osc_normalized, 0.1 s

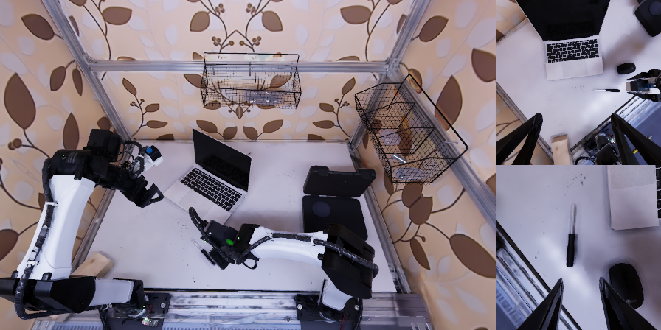R 149 45 82, 22 37 -90, 78 -62 -6, 47. L 264 246 293, 34 -30 -89, -65 -76 1, 93. Camera -130 -58 888, 63 2 -77, 1 -100 -1

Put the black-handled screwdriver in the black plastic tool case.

[-0.017, 0.040, -0.038, -0.018, 0.001, 0.017, 0.00, 0.000, 0.000, 0.000, 0.000, 0.000, 0.000, -1.00]
